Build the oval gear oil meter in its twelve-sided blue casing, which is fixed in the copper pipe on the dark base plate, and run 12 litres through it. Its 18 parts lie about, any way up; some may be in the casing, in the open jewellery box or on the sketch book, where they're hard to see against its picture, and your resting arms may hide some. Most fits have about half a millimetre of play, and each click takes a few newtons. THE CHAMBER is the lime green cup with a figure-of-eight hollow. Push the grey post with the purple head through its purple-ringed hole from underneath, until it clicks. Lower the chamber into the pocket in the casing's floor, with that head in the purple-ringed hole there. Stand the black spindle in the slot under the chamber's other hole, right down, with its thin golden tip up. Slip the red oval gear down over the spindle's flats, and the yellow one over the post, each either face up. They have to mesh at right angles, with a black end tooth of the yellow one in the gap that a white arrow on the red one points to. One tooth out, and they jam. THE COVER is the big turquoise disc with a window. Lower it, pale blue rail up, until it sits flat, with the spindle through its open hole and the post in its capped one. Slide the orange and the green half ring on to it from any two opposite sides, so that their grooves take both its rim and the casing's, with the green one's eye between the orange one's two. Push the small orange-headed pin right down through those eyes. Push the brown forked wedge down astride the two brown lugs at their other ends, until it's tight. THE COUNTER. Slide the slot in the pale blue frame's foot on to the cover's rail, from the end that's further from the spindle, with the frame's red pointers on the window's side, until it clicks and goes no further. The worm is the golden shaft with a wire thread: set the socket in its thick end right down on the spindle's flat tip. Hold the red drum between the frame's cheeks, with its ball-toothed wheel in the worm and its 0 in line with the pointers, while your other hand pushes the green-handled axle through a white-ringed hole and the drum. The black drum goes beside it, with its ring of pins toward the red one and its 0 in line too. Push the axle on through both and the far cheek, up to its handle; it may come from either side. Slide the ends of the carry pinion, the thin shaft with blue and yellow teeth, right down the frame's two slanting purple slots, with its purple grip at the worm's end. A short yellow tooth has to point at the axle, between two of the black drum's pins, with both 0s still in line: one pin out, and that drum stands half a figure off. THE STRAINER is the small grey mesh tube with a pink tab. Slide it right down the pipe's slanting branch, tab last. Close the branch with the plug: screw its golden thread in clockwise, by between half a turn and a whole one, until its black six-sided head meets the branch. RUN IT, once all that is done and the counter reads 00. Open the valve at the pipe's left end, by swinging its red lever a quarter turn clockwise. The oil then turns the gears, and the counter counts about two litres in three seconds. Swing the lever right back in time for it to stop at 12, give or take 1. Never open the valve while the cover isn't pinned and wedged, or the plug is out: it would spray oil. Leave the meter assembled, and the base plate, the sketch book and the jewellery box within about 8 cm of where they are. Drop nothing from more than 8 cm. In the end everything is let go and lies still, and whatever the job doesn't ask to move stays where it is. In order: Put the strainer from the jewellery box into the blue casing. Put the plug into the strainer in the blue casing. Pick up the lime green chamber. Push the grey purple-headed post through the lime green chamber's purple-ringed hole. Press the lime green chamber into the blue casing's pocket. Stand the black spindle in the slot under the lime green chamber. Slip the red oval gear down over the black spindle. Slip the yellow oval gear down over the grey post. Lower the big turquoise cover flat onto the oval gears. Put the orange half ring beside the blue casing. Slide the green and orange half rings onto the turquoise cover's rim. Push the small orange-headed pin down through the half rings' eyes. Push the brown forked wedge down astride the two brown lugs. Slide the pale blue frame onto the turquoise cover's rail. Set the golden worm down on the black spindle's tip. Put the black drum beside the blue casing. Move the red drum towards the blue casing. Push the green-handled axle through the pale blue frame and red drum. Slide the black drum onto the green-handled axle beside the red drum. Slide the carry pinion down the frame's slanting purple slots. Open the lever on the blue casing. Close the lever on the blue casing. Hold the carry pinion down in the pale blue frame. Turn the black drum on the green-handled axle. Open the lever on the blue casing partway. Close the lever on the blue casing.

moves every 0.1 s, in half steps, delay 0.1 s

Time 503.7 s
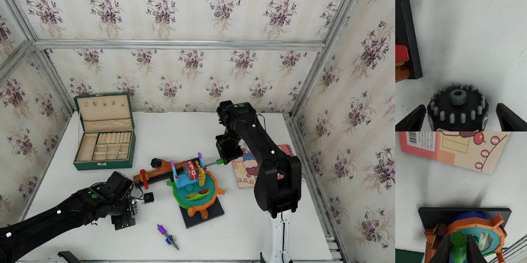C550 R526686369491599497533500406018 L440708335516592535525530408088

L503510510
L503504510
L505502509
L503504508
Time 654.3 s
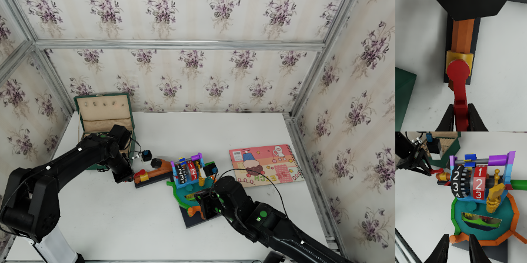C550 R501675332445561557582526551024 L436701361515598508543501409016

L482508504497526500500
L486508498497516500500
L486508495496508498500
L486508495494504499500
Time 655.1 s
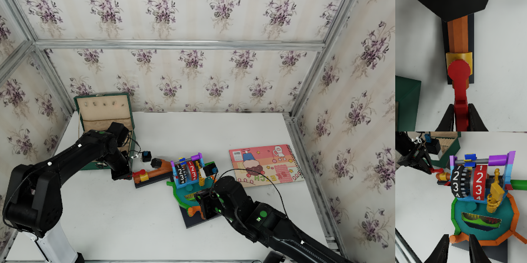C550 R501675332445561557582526551024 L436701363518598506530500405016

L489508493
L489508493
L491506495
L491506495
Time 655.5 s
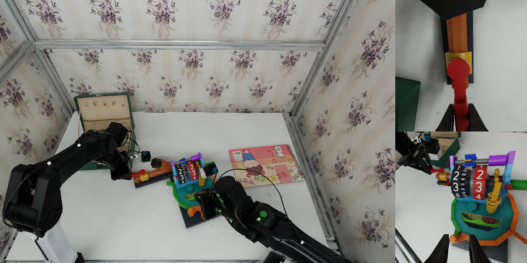C550 R501675332445561557582526551024 L435701362519598505529499404016

L493506495
L495504497
L498504497
L498504497
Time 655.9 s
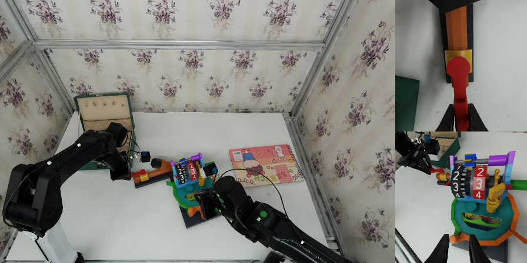C550 R501675332445561557582526551024 L435701362518598505529499404016

L496504498
L498504497
L498502497
L498502497
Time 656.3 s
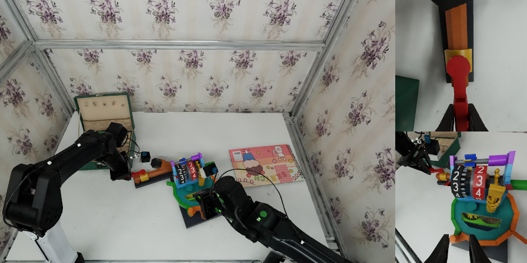C550 R501675332445561557582526551024 L435701362518598505530499404016

hold
hold
hold
hold
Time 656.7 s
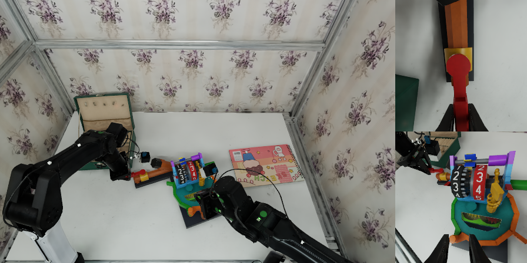C550 R501675332445561557582526551024 L434701362517598504530499405016

hold
hold
L504500499
hold
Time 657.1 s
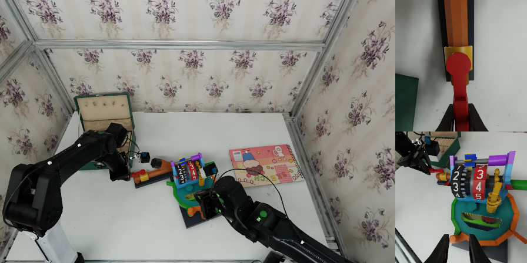C550 R501675332445561557582526551024 L434702362516599504530499405016

L504498499
L506498501
L506498501
L506498501
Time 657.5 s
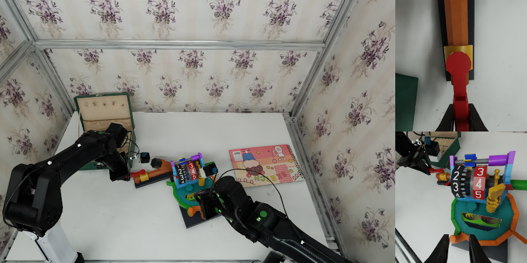C550 R501675332445561557582526551024 L434702362516599504530499405016

L506498501
hold
hold
hold
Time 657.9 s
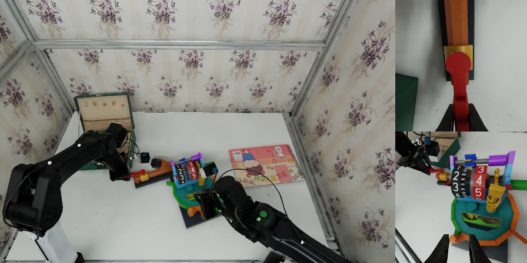C550 R501675332445561557582526551024 L434702362516599504530499405016

hold
hold
hold
hold
